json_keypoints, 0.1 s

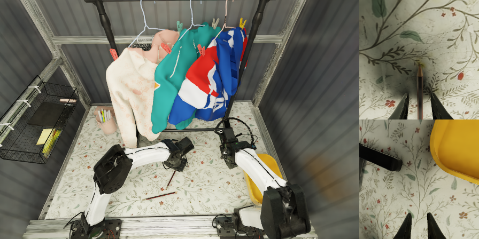R 277 -302 98, 35 -23 -91, -90 -34 -27, 21. L 279 -38 14, 17 -7 -98, -43 -90 -1, 28. Camera -125 -58 889, 64 0 -77, -2 -100 -1
{"right": {"points": [234.9, -274.3, 207.0, 296.1, -294.9, 103.7, 258.7, -309.0, 92.7]}, "left": {"points": [257.9, -29.5, 131.8, 268.2, -59.7, 13.7, 288.9, -16.8, 14.2]}}

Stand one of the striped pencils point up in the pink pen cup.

{"right": {"points": [234.7, -274.3, 207.1, 296.4, -294.7, 104.0, 258.6, -308.9, 92.7]}, "left": {"points": [257.6, -27.6, 129.8, 268.8, -56.0, 11.6, 287.9, -15.8, 12.2]}}
